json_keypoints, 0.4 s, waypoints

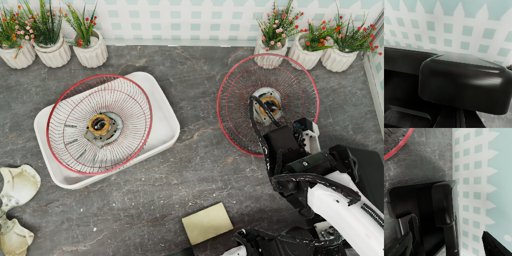R 315 -328 153, 35 -73 -58, -2 -63 77, 84. L 196 -376 91, 24 -97 -5, -97 -24 0, 0. Camera 72 1 867, 43 -3 -90, -2 -100 2
{"right": {"points": [272.4, -240.7, 222.9, 316.1, -295.3, 112.2, 313.6, -361.3, 193.2]}, "left": {"points": [166.9, -259.4, 96.6, 186.1, -378.1, 90.7, 205.5, -373.3, 90.7]}}

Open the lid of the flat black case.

{"right": {"points": [277.1, -235.0, 199.5, 321.8, -304.7, 98.5, 326.4, -355.4, 188.0]}, "left": {"points": [166.9, -259.4, 96.4, 186.1, -378.1, 90.8, 205.5, -373.3, 90.7]}}
